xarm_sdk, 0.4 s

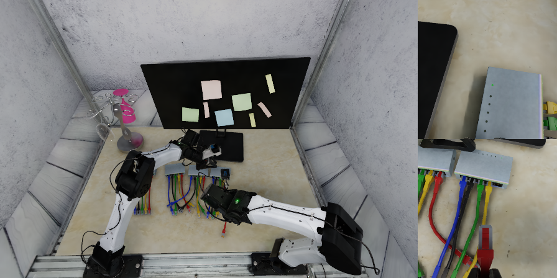R 224 -115 130, 67 0 -74, 5 -100 5, 6. L 424 -78 56, 1 -78 -63, -100 -2 1, 14. Camera -146 -47 877, 67 -1 -74, -1 -100 -1
right.set_servo_cartesian([224.3, -115.3, 129.5, 176.1, -42.1, 5.5])
right.set_gripper_position(54)
left.set_servo_cartesian([423.9, -77.7, 55.6, 178.8, -51.3, -87.9])
left.set_gripper_position(136)

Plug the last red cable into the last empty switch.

right.set_servo_cartesian([259.2, -119.2, 74.8, 179.1, -46.9, -5.8])
right.set_gripper_position(0)
left.set_servo_cartesian([423.9, -77.7, 55.7, 178.8, -51.3, -87.9])
left.set_gripper_position(138)
